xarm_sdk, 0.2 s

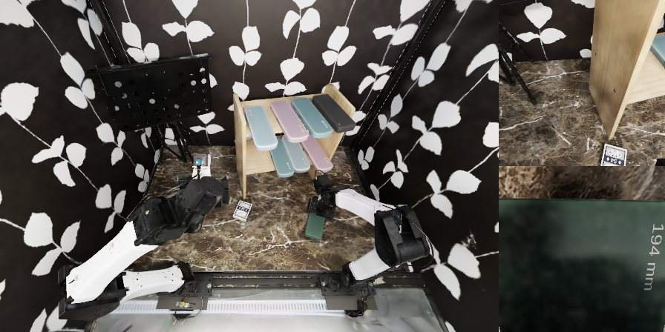R 283 -248 36, 19 -5 -98, -36 -93 -3, 68. L 215 188 389, 89 -6 -44, -7 -100 1, 88. Camera -138 79 887, 64 -2 -77, -1 -100 1
right.set_servo_cartesian([283.4, -247.7, 35.8, -178.4, -11.3, -21.6])
right.set_gripper_position(613)
left.set_servo_cartesian([214.8, 188.3, 389.0, 179.2, -63.8, -3.2])
left.set_gripper_position(790)

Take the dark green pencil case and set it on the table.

right.set_servo_cartesian([283.4, -248.2, 19.7, -178.5, -11.7, -22.1])
right.set_gripper_position(252)
left.set_servo_cartesian([214.8, 188.3, 388.8, 179.2, -63.8, -3.3])
left.set_gripper_position(795)
